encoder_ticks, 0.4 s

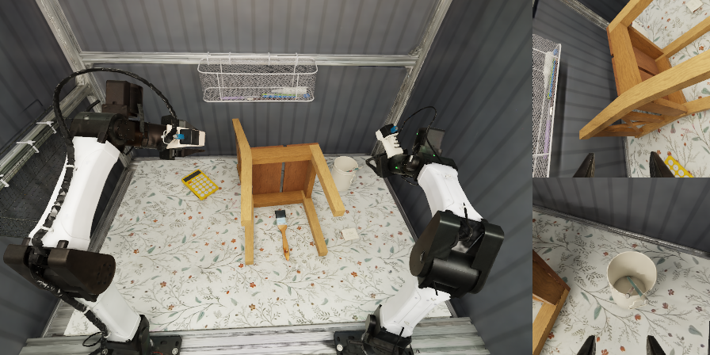R joints -20 99 87 -32 -33 -28, 472 -381 250, 76 30 -57, 37 -93 0, 35. L joints -6 98 120 -65 45 91, 391 147 396, 43 -76 -49, -68 8 -73, 38. Camera -121 -5 805, 68 -3 -73, -2 -100 2
1820,3172,3044,1687,1675,1734,35,1982,3169,3409,1311,2563,3086,38

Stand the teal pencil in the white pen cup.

done
